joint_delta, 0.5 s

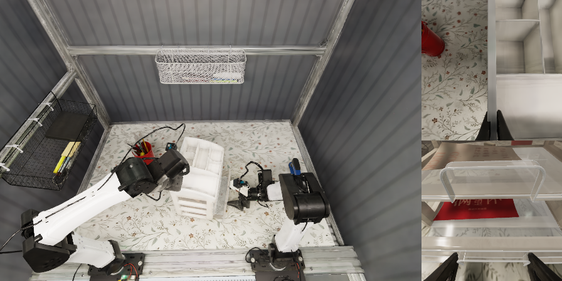R joints 1 100 28 8 -62 -61, 257 -144 27, 16 90 -41, 98 -19 -3, 75. L joints -57 82 88 -71 -23 -40, 231 76 256, 54 -10 -84, -20 -98 0, 9. Camera -118 -56 886, 63 -1 -77, -2 -100 -1

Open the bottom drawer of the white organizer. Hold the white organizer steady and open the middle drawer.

R353516572122499119480 L499498499506494505494
